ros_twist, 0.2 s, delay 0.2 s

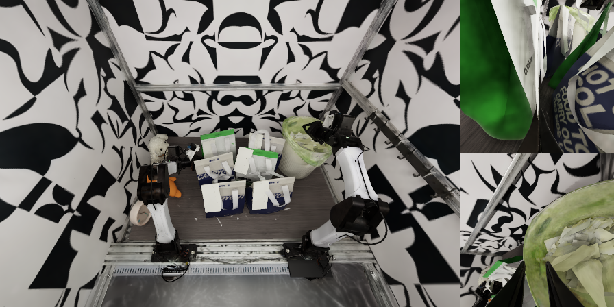R 472 -331 354, 85 23 -47, -15 -76 -64, 31. L 460 192 118, 33 -91 -24, -90 -39 22, 0. Camera -118 61 893, 63 -2 -78, -1 -100 1

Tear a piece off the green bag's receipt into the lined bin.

right_twist: {linear: {x: 0.000, y: 0.000, z: 0.000}, angular: {x: 0.00, y: 0.00, z: 0.00}}
right_gripper: {position: 0.032}
left_twist: {linear: {x: 0.000, y: 0.000, z: 0.000}, angular: {x: 0.00, y: 0.00, z: 0.00}}
left_gripper: {position: 0.000}
